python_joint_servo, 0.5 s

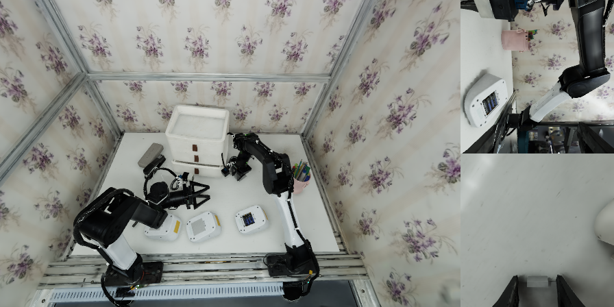R joints 17 145 123 -74 -16 -107, 421 -111 17, -17 24 -96, 82 58 0, 35. L joints -26 99 22 77 54 -92, 251 29 161, 18 -98 -1, 1 -1 100, 71. Camera -145 -16 882, 64 -7 -77, -6 -100 3
right.servo_j([0.298, 2.538, 2.141, -1.288, -0.272, -1.868])
right.gripper.move(0.035)
left.servo_j([-0.460, 1.721, 0.376, 1.352, 0.945, -1.600])
left.gripper.move(0.071)

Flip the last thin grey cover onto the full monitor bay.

right.servo_j([0.299, 2.542, 2.137, -1.288, -0.274, -1.868])
right.gripper.move(0.011)
left.servo_j([-0.460, 1.720, 0.377, 1.352, 0.945, -1.600])
